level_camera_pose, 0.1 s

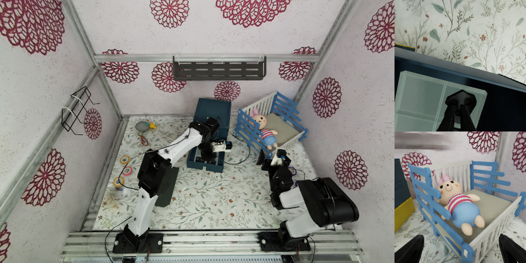R 368 739 478, 14 4 99, 99 1 -14, 94. L 76 771 462, 33 94 0, 8 -3 -100, 6. Camera 882, 0 77 64, 100 0 0
R592685369514504599599501486094 L519693366533594500508497400006

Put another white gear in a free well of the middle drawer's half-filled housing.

L520694367532595501508499400000
